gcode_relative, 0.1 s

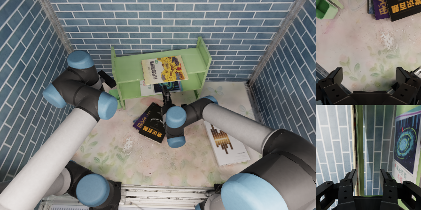R 464 19 260, 98 18 -6, -6 -1 -100, 38. L 328 302 304, -3 0 -100, -68 -74 2, 85. Camera -113 29 1000, 55 3 -83, 2 -100 -2

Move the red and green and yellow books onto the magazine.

T1 G91 G1 X-0.2 Y-0.3 Z-0.5 A0.0 B0.0 C0.0 S38.2
